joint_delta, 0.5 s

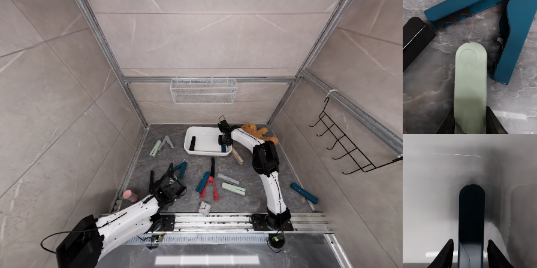R joints 25 136 112 -49 10 26, 495 -113 46, 34 -3 -94, -7 -100 1, 40. L joints -44 55 15 -31 -24 -48, 166 231 20, 48 8 -87, 13 -99 -2, 30. Camera -47 65 801, 64 0 -76, -1 -100 0

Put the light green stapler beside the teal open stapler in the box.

R509435576344522585499 L512467639340506517470
